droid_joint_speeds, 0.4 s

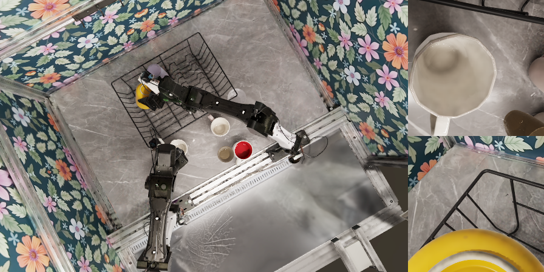R joints 41 132 114 -9 -9 18, 489 141 181, 56 69 -46, 61 -72 -35, 81. L joints -33 67 64 -64 8 -47, 204 146 187, 24 -31 -92, 16 -92 35, 40. Camera 170 44 1216, 5 -2 -100, -48 -87 0

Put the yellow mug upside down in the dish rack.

[0.07, 0.19, 0.27, -0.20, 0.14, -0.30, 0.59, -0.03, 0.03, 0.15, -0.38, -0.11, 0.20, 0.57]
